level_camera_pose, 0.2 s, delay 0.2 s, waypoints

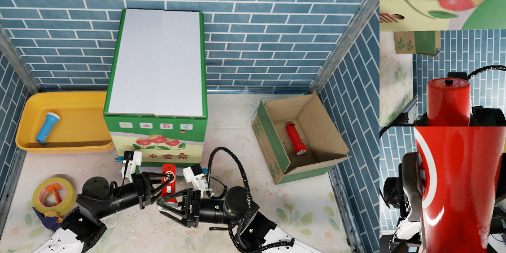R -36 700 198, -100 4 9, 4 100 0, 66. L -27 708 268, 91 7 40, 7 -100 1, 34. Camera 963, 3 85 52, 100 -4 0
R491675300400504509504600500066 L493677317591507540507400501034

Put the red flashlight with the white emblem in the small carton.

R490674300401504510504600498037 L493677317591507541507400501014
